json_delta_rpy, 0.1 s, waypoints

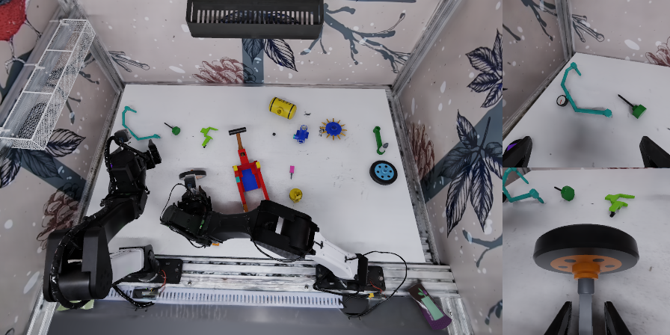R 253 188 36, 87 21 -44, 21 -98 -6, 30. L 357 373 137, 90 31 -32, 32 -95 -1, 93. Camera -100 -22 908, 45 3 -89, 4 -100 -1

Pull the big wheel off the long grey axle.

{"right": {"position": {"x": 3.9, "y": 4.1, "z": 0.0}, "rotation": {"roll": 0.7, "pitch": 0.5, "yaw": 1.0}}, "left": {"position": {"x": 0.3, "y": 0.0, "z": 0.7}, "rotation": {"roll": -0.1, "pitch": 0.7, "yaw": 0.1}}}
